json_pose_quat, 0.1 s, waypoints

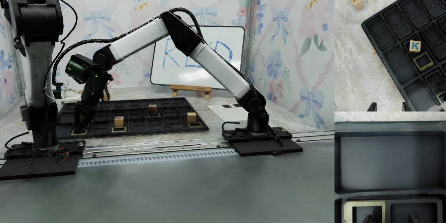R 159 240 24, 4 43 -90, 100 -2 3, 36. L 237 338 216, 50 -20 -84, -51 -85 -10, 27. Camera -756 90 373, 93 -15 -32, -16 -99 0
{"right": {"position": [0.159, 0.240, 0.024], "rotation": [0.143, -0.693, -0.686, -0.169], "gripper": 0.036}, "left": {"position": [0.237, 0.338, 0.216], "rotation": [0.025, 0.921, -0.270, 0.279], "gripper": 0.027}}

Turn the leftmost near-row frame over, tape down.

{"right": {"position": [0.155, 0.244, 0.019], "rotation": [0.159, -0.693, -0.682, -0.171]}, "left": {"position": [0.236, 0.338, 0.216], "rotation": [0.025, 0.921, -0.272, 0.279]}}
